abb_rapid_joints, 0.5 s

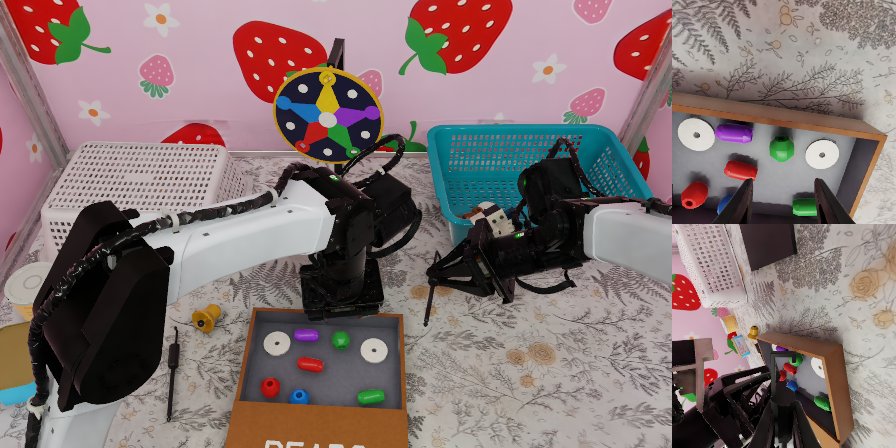R joints 7 96 60 -31 -49 40, 338 -140 130, 18 78 -59, -29 -53 -79, 14. L joints -48 122 102 -64 -6 -54, 301 -4 89, 15 -1 -99, 11 -99 3, 44. Camera -119 0 714, 69 1 -73, 1 -100 0
T_ROB_R: MoveAbsJ [6.5,95.9,60.3,-30.5,-49.0,39.7], vmax, fine, tool0;
T_ROB_R: g_MoveTo 14.3;
T_ROB_L: MoveAbsJ [-47.9,121.6,101.8,-64.4,-6.0,-53.7], vmax, fine, tool0;
T_ROB_L: g_MoveTo 44.2;

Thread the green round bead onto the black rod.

T_ROB_R: g_MoveTo 0.0;
T_ROB_L: MoveAbsJ [-48.5,122.5,100.6,-63.2,-7.0,-54.2], vmax, fine, tool0;
T_ROB_L: g_MoveTo 45.3;
